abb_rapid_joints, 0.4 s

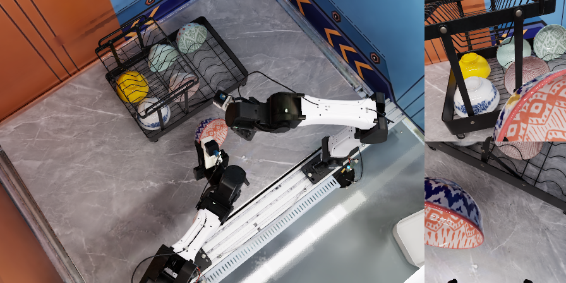R joints 53 84 91 -74 19 26, 237 -82 266, 49 10 -86, 37 -92 10, 40. L joints -69 79 36 21 -59 -10, 255 41 203, 97 -13 -19, -16 -97 -15, 5. Camera -53 215 1426, 23 -17 -96, -60 -80 0
T_ROB_R: MoveAbsJ [52.9,83.7,90.9,-73.8,19.0,25.6], vmax, fine, tool0;
T_ROB_R: g_MoveTo 39.6;
T_ROB_L: MoveAbsJ [-68.9,78.7,36.1,21.1,-59.1,-10.0], vmax, fine, tool0;
T_ROB_L: g_MoveTo 4.9;

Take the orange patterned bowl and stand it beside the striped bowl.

T_ROB_R: MoveAbsJ [55.4,85.3,92.5,-77.1,17.7,27.5], vmax, fine, tool0;
T_ROB_R: g_MoveTo 39.9;
T_ROB_L: MoveAbsJ [-68.8,78.1,36.5,25.3,-58.5,-10.1], vmax, fine, tool0;
T_ROB_L: g_MoveTo 0.0;
